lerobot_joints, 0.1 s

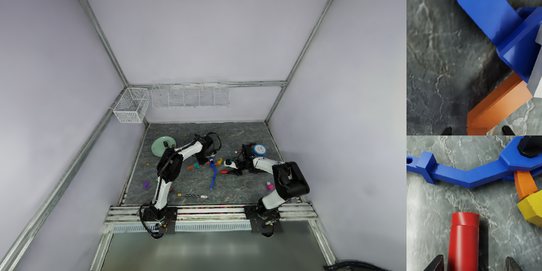R joints 11 92 41 -23 -44 -69, 256 -133 35, 7 72 -69, 100 -7 2, 48. L joints -38 123 94 -60 -1 28, 326 54 25, 0 0 -100, -92 -40 0, 36. Camera -108 38 889, 62 0 -78, -2 -100 -1
{"right_j1.pos": 11.1, "right_j2.pos": 92.0, "right_j3.pos": 40.6, "right_j4.pos": -22.8, "right_j5.pos": -44.3, "right_j6.pos": -69.1, "right_grip.pos": 51, "left_j1.pos": -38.0, "left_j2.pos": 123.3, "left_j3.pos": 94.4, "left_j4.pos": -59.7, "left_j5.pos": -1.2, "left_j6.pos": 28.3, "left_grip.pos": 38}

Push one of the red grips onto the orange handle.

{"right_j1.pos": 12.6, "right_j2.pos": 94.2, "right_j3.pos": 38.8, "right_j4.pos": -19.7, "right_j5.pos": -42.7, "right_j6.pos": -67.6, "right_grip.pos": 52, "left_j1.pos": -38.0, "left_j2.pos": 123.3, "left_j3.pos": 94.4, "left_j4.pos": -59.7, "left_j5.pos": -1.2, "left_j6.pos": 28.3, "left_grip.pos": 38}
